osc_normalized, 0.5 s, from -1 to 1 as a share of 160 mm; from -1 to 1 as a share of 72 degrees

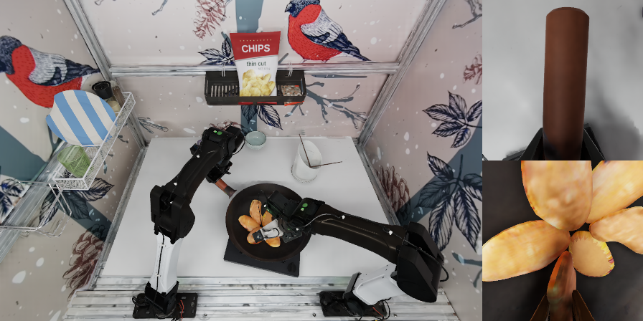R 228 -85 105, 35 7 -93, 85 38 35, 18. L 391 162 182, 19 29 -94, 80 -60 -2, 31. Camera -119 51 884, 64 0 -77, -1 -100 -1

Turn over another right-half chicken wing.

[-0.010, -0.031, 0.055, 0.073, 0.304, -0.319, 0.75, 0.000, 0.000, 0.000, 0.000, 0.000, 0.000, 0.45]
